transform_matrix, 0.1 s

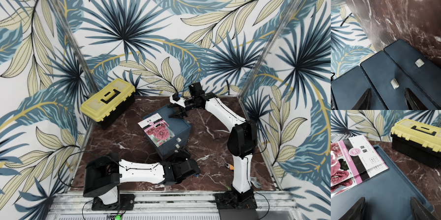R 408 21 235, -4 90 -44, 100 7 5, 68. L 214 -36 139, 84 -23 -49, -34 50 -80, 46. Camera -114 62 894, 63 -2 -78, -1 -100 1
right matrix: -0.077 0.996 -0.045 0.408 0.436 0.074 0.897 0.021 0.897 0.050 -0.440 0.235; gripper: 0.068
left matrix: -0.426 -0.337 0.840 0.214 -0.838 0.496 -0.226 -0.036 -0.341 -0.800 -0.494 0.139; gripper: 0.046

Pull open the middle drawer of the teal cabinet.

right matrix: -0.022 0.998 -0.053 0.408 0.469 0.057 0.881 0.015 0.883 -0.005 -0.470 0.223
left matrix: -0.418 -0.342 0.842 0.228 -0.841 0.497 -0.215 -0.031 -0.345 -0.797 -0.495 0.126
